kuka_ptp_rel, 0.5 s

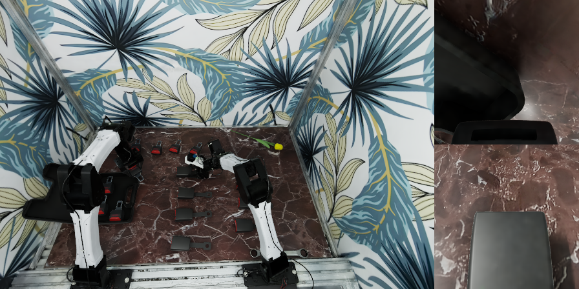R joints 21 137 94 -16 -54 -55, 438 9 20, -1 86 -51, 100 1 0, 48. L joints -5 129 116 -82 4 -46, 414 254 82, -12 -7 -99, 65 -76 -3, 53. Camera -74 -72 894, 61 -6 -79, -4 -100 4

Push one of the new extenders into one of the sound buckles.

R: GRIP(3.4)
L: PTP_REL {A1 -4.03, A2 1.08, A3 1.65, A4 2.16, A5 0.84, A6 -24.20}
L: GRIP(12.1)
